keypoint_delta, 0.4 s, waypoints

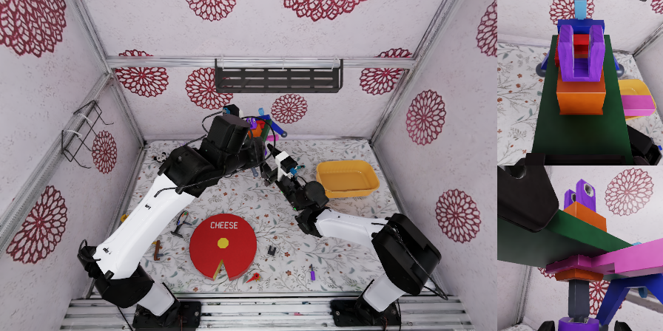R 49 532 492, -58 -42 70, 81 -18 56, 38. L 8 473 449, 40 53 75, 90 -38 -21, 60. Camera 885, 0 77 64, 100 0 0

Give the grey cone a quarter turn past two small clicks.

R499500500503501501495502496 L500500500489505503511496497
